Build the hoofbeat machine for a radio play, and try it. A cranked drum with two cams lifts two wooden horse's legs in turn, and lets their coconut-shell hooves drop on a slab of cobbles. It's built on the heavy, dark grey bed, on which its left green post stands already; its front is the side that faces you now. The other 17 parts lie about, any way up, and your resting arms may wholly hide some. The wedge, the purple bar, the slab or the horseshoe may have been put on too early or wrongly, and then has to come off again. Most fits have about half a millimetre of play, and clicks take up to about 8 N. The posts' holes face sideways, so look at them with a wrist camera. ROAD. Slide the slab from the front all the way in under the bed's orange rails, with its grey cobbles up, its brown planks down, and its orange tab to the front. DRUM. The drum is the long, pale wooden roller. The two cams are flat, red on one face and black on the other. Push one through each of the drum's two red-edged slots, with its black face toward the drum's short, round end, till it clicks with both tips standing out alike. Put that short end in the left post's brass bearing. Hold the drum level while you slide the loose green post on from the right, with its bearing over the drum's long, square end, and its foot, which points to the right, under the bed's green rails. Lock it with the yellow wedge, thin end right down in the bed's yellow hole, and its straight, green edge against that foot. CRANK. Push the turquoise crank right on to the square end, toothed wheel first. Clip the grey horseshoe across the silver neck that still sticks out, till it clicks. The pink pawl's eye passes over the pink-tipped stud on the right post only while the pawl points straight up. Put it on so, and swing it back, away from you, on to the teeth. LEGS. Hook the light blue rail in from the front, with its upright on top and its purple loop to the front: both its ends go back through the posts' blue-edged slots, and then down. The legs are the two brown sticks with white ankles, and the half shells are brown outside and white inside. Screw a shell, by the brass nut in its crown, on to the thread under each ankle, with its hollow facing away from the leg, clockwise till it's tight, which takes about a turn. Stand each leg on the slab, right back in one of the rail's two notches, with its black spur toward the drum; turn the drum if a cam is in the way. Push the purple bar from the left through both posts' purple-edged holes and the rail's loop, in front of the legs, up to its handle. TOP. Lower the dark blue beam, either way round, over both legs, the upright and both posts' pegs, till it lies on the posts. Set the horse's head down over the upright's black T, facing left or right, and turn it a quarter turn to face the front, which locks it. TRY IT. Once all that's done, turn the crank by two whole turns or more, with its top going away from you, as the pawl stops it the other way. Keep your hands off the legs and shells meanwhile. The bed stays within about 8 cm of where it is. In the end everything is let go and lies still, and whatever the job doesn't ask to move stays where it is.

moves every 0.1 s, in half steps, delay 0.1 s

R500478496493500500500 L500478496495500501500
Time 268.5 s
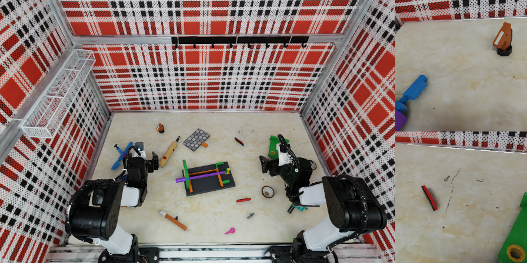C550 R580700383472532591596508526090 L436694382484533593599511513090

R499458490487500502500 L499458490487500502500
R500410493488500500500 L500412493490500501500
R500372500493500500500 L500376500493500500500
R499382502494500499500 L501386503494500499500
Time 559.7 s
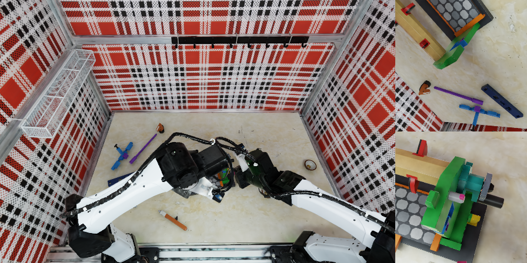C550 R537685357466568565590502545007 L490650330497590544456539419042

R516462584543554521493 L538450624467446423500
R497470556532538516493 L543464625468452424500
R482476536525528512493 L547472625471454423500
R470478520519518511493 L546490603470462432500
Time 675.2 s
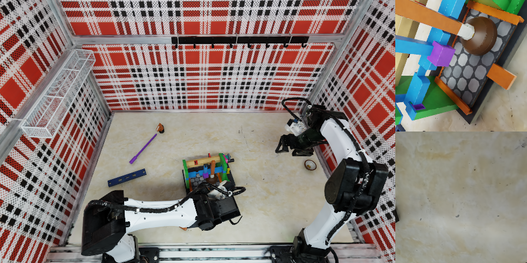C550 R596687371471595514595531494078 L503691331499572569543563435041

R663570514482556467500 L425550414424588567500
R661576513480556467500 L426548413422592561500
R641564516484548472500 L428546409422594550500
R623546519487542474500 L428544405420596541500
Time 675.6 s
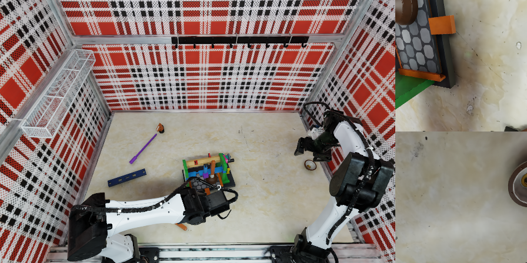C550 R617696370486598511593517468078 L496695322499589546500546411041

R592534521493530480500 L432540410425590530500
R570532520496522484500 L438534415430582521500
R539542516496512491500 L451532430442564512500
R520550514496506495500 L460532442455548506500
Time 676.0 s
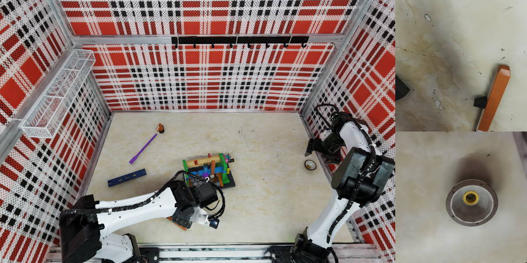C550 R630701371496600509589507454078 L487699312499599515455513412041

R514542513 L467540457469526505500
R509536505 L473548470479510504500
R508532502496504500500 L482538480486502504500
R507528500494504499500 L489526484490498501500
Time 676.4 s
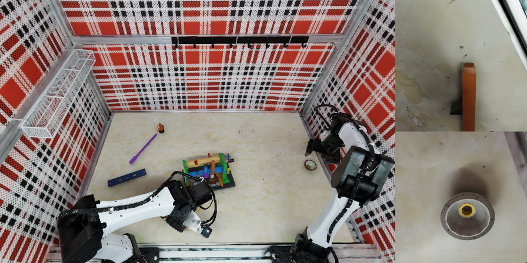C550 R631703373497599510589507454078 L483704309497600507445504417041

R505528499493504500500 L492516486490498501500
R505526499493504500500 L490514485490496501500
R505522499495502501500 L487514483489496503500
R504512500 L487514483489496503500
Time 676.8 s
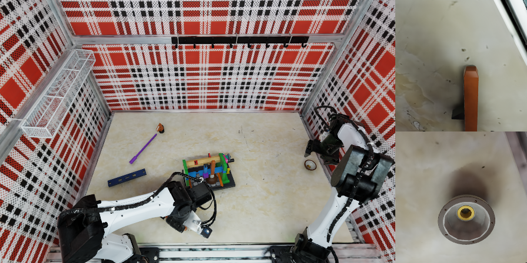C550 R631705373497600508588506453078 L484704309499600507445505417041

R504502500 L489512484489496503500
L493508489492498502500
L495504493
L494502494
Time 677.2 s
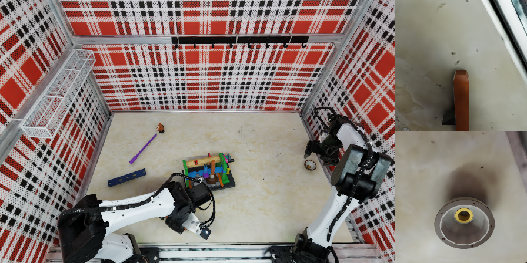C550 R632707373497600507588506453078 L483706307498600503446501416041

L495500497
hold
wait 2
R505522507 L500524504501498498500
R508546514499496502500 L502548508503498495500
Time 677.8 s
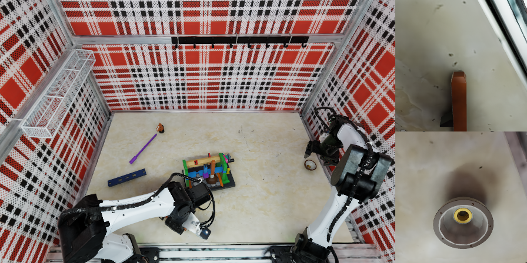C550 R632707373497600507588506453078 L483706307498600502446501416041

R508564514 L504564509503498495500
R505570512 L515560514505500491500
R497558505 L518548513505502491500
R491550499499496502500 L516540509504502493500
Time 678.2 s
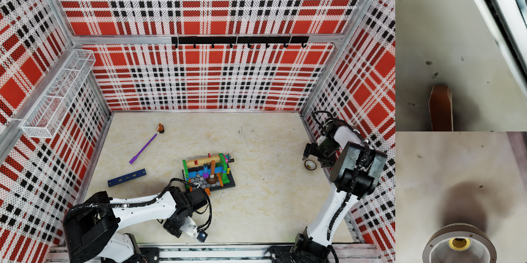C550 R633715374496600506588506453078 L480716306495600500447497415041

R489534498499496502495 L514524508503502495492
R491522499499496502495 L514510508503502495492
R492514498 L516502509504502493495
R491510495 L512500507503502495500
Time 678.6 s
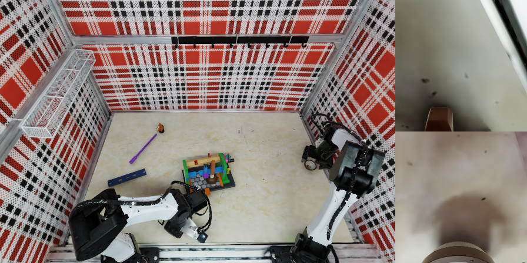C550 R634719375497600506588506453073 L480720307496600500448498415033

R491510492 L510500506503502495500
R491510492 L509500505
R492508493 L507500504
R495504497 L505500503
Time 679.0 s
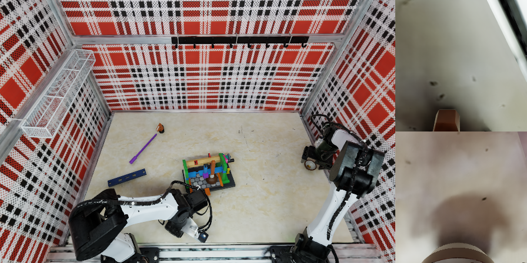C550 R633720374496600506588506453073 L481720307497600501447499415033

R497502498
R497502498
R496502500
hold
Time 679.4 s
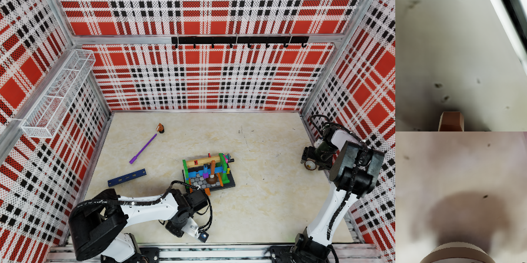C550 R633720374496600505588506454073 L482720307498600502447500415033

hold
hold
R499500502500500500460 L498498499500500500467
R499500502500500500460 L498498499500500500467
R499500502500500500460 L498500499500500500487
